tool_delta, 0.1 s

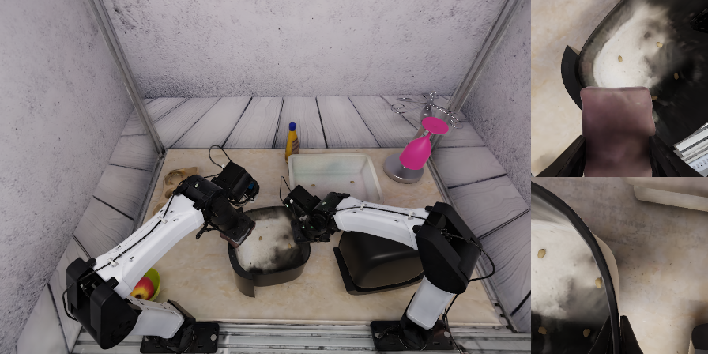R 94 787 440, -13 95 29, 98 7 18, 3. L -98 674 399, 14 96 25, 82 4 -58, 53. Camera 880, -2 76 65, 100 3 0

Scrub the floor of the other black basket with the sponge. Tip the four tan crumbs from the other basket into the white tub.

R500500500500500500497 L509510500497504505460
